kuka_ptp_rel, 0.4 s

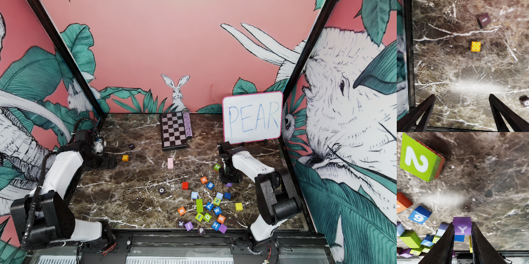R joints 19 95 58 -55 1 16, 255 -217 44, -1 -1 -100, 5 -100 1, 29. L joints 14 82 62 -53 2 6, 296 366 127, 28 3 -96, 11 -99 0, 93. Camera -111 -73 895, 62 1 -78, 1 -100 0

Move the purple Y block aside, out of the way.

R: PTP_REL {A1 0.00, A2 0.00, A3 -0.03, A4 -0.04, A5 0.08, A6 -0.16}
R: GRIP(18.2)
